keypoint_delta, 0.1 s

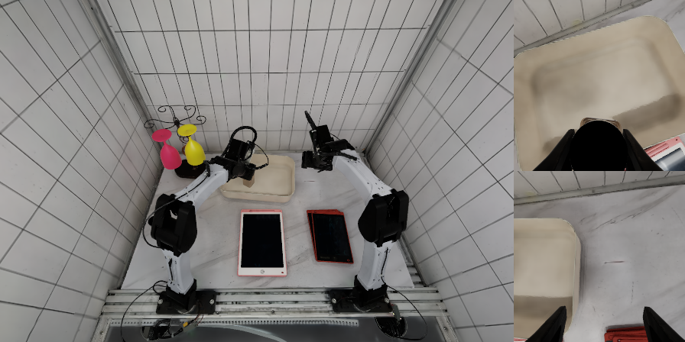R 236 691 603, 1 86 51, 99 5 -9, 71. L -45 713 589, 27 77 57, 91 0 -42, 42. Camera 892, -1 77 63, 100 1 0

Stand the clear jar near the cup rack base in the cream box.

R500500500505501499496500500 L534508525464498520541498484
